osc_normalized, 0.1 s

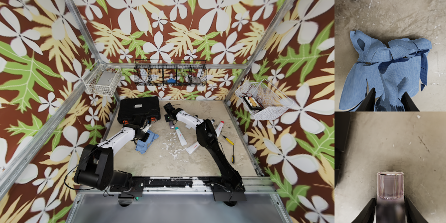R 500 42 16, 46 15 -87, 30 -95 0, 42. L 294 231 63, 26 -11 -96, -45 -90 -2, 38. Camera -45 63 797, 63 0 -78, 0 -100 0

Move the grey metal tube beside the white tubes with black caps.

[-0.004, -0.002, 0.000, -0.001, 0.003, 0.007, 0.49, -0.016, 0.049, 0.115, 0.004, 0.000, 0.034, 1.00]
